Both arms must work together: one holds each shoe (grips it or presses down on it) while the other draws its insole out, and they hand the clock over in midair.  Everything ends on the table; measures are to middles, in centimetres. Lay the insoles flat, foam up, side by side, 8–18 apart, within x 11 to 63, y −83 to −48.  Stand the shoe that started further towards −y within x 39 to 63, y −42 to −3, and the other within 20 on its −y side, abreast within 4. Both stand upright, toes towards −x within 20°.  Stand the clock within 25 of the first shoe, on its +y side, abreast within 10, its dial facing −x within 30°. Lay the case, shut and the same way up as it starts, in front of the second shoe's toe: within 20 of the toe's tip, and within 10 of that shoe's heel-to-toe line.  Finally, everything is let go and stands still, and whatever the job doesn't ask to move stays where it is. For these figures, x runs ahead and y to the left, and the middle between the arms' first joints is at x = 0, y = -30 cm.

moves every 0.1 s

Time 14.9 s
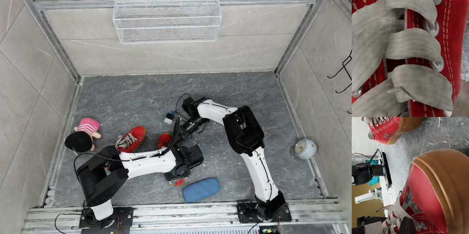C558 R496711350427544447531589532001 L501721320497599512597500524037

R510542502507498489500 L499508498498499500488
R510542502507498489500 L499508498498499500488
R511542502507498489500 L499508498498499500494
R511542503507498489500 L499508499498499500494
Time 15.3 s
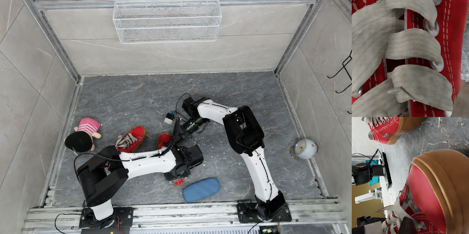C558 R496711350427544447531590532001 L501721320497599512597500524035

R511541502507498488500 L499508498498499500494
R510541502507498488500 L499508498498499500504
R510542502507498488500 L499508499
R511541503507498488500 L499508498
R511542503507498488500 L499508498
R511542503507498488500 L499508498
R511541503507498488500 L499508498
R511541502507498488500 L499508499
R511541502507498488500 L494503495495500502500
R511541502507498488500 L490498491491501503500
R511542503507498488500 L490489492488501502500
R511542503507498488500 L490480492485501502500
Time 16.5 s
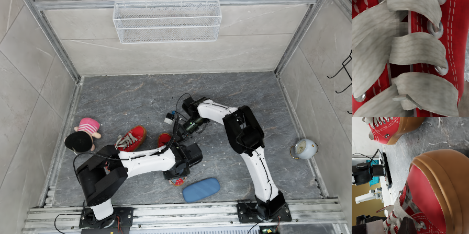C558 R496711350427544447530590532001 L500720320497600507597501523035

R511542503507498488500 L492472493484501500500
R511542503507498488500 L494467494483501498500
R511542502507498488500 L494466494482501496500
R511542502507498488500 L495465495481500495500
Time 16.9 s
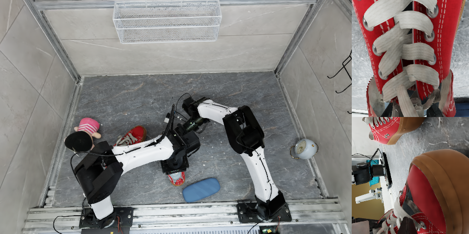C558 R496711350427544447530590532001 L500713320501600493597501523035

R511542503507498488500 L496465496482499494500
R511542503507498488500 L497465495484499494500
R511542502507498488500 L499468491486499494500
R511542502507497488500 L501467489489499493500
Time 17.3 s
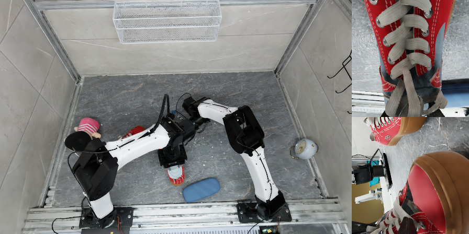C558 R496711351426543448530590533001 L500705322507598481597498525035

R511542500506497487500 L502467482492498493500
R511542500506497487500 L503465476494498493500
R511542500506497487500 L503461468497497494500
R511542500506498487500 L502457462500496495500
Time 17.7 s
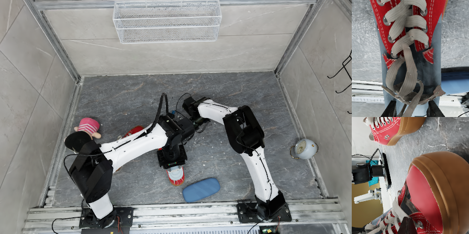C558 R496712351427544448530589534001 L501700317511597478597495525035

R511541500505498487500 L499453457505495497500
R511540500505498487500 L495454460510493498500
R511540499505498487500 L491453464515492499500
R510540499505498487500 L487452469520491500500
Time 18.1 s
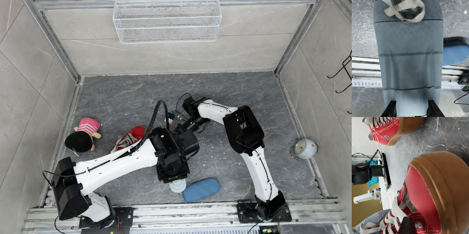C558 R496712351427544448530589534001 L502686303515598488596488523035

R511540499505498487500 L496447472521492493500
R511540499505498487500 L506439476521494486500
R513526497502498486500 L519437481514497474500
R515512494499498485500 L528439485507501465500
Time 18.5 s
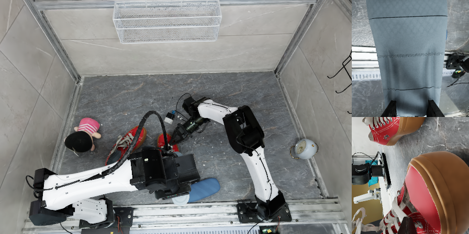C558 R496712351427545448530589534001 L505671292528596504594471518035

R514490503500502489500 L531450495500504458500
R512468513501507494500 L534457501496508452500
R517445524498516502514 L533466508494511451500
R525423535498524509513 L535466512495514449500
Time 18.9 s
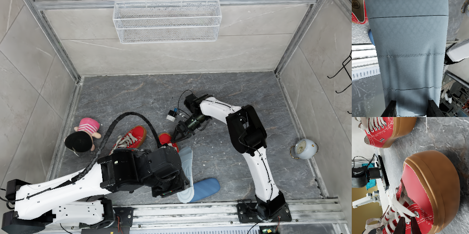C558 R500708355426549453537587532011 L509665294561579500578440518035

R540415539496531515523 L536466517498515449500
R551418538492534519516 L533467519501516450500
R557430532491532521524 L527469524504514453500
R558437530492529521516 L521469527506513456500
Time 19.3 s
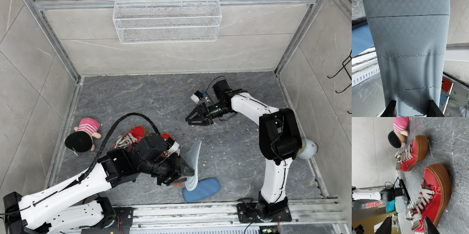C558 R518687367408535482533594513041 L514669303584553493554418520035

R555443520496525520523 L515468529509512460500
R553445512499522519515 L511468530511511463500
R544451498503517517521 L507471530513510467500
R536455490505514514514 L503474530514509470500
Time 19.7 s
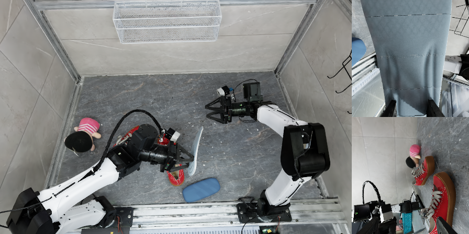C558 R536677371402520507520598501070 L516670316595531492532407518035

R523462481507512512519 L500473530515508472500
R515467476508511510512 L498473531516507474500
R503473474508510509514 L495474530516506476500
R496476476508510508508 L494476529516506478500
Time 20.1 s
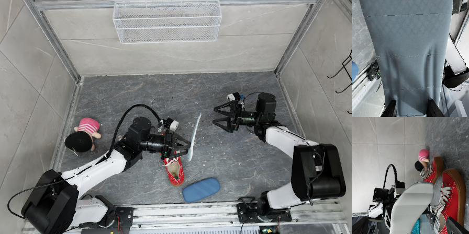C558 R541673362402511517511599499091 L514671329599515494516402513035

R486483481506510508500 L492482528515505482500
R477487483503509508500 L491487527514505485500
R470490489502507507500 L491491523511504488500
R469490496501507506500 L492493520509503491500
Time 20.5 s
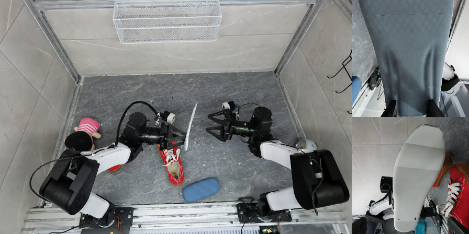C558 R533674354402506520506600496092 L511676339600507495508401511035

R469488505503507505500 L495487510509503492500
R470491510502507504500 L498481503510503493500
R470494514501507503500 L500477499510504493500
R470490516503506502500 L500478499509504494500
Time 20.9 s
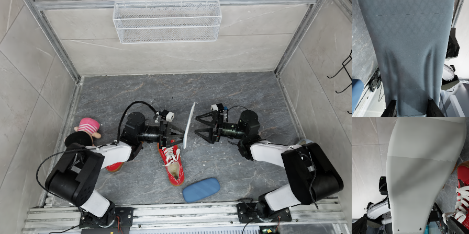C558 R522676354402506520505600493092 L511676341600505495506401510035

R472485516505505503500 L500480499508503495500
R475484514506504503500 L500482499508503495500
R483487511505504503500 L500484500508502496500
R489487508504503502500 L500487501506501497500
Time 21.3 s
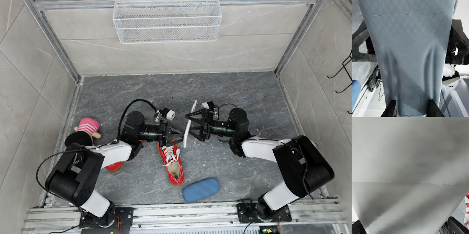C558 R513675356402506520505600494092 L511673341600502493503400505035

R495487507504504503500 L499492501504500498500
R498486506504503503500 L499495500
R499489505504503502494 L499498500
R499488505504503502494
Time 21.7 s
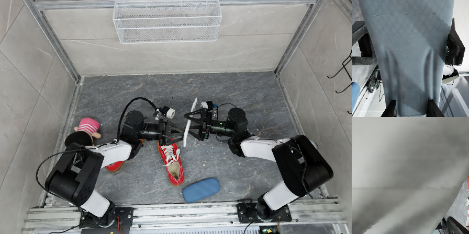C558 R513675356402505520504600494089 L511672341600501492501400502035

R499488505504503502488
R499488505504503502488
R500489504504502502488
R500491502503502502488
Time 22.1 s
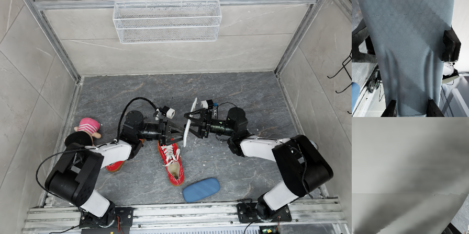C558 R512674357403504522504600496071 L511672341600501492501400502035

R500493501502501502488
R500495500501500501488
R500496499501500501488
R501498499501500500488
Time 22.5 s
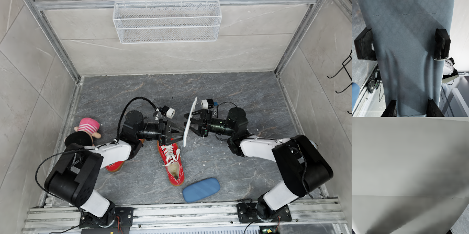C558 R512673358403503523502600498052 L511671341600501492501400502035

R501498499501500500488
R501499499500500500488
R500501498499499500488
R500501498499499499488
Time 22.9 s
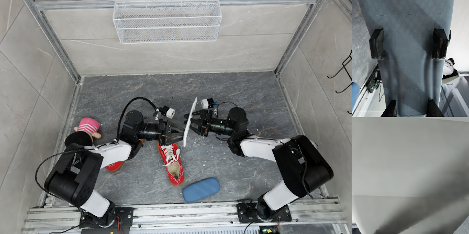C558 R512672358403502523502600498043 L511671341600501493501400502035

R500502498500499499494
R500502499500500499494
R500502499500500499494
R500502499500500499504
